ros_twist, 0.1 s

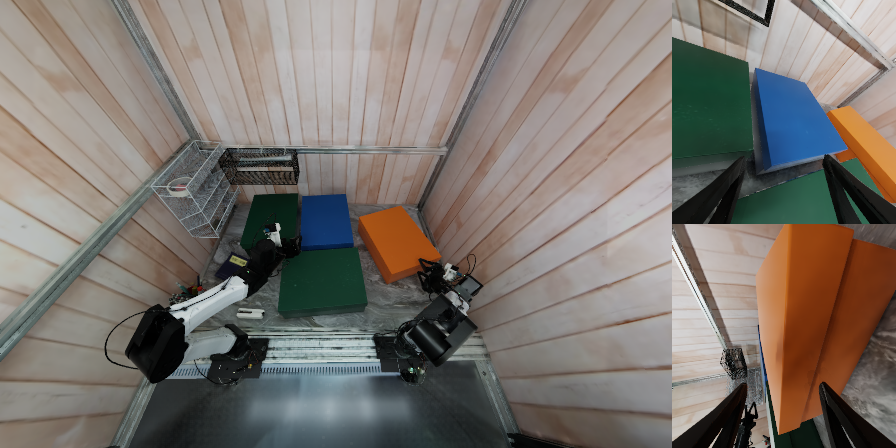R 270 -412 121, 89 33 -30, -27 -14 -95, 76. L 360 127 202, 89 -34 -31, -19 -89 42, 77. Camera -118 -50 874, 64 -1 -77, -1 -100 0

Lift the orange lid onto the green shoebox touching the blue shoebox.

right_twist: {linear: {x: 0.005, y: -0.012, z: 0.111}, angular: {x: -0.37, y: 0.05, z: 0.15}}
right_gripper: {position: 0.079}
left_twist: {linear: {x: 0.002, y: -0.142, z: 0.004}, angular: {x: -0.16, y: 0.14, z: -0.12}}
left_gripper: {position: 0.077}
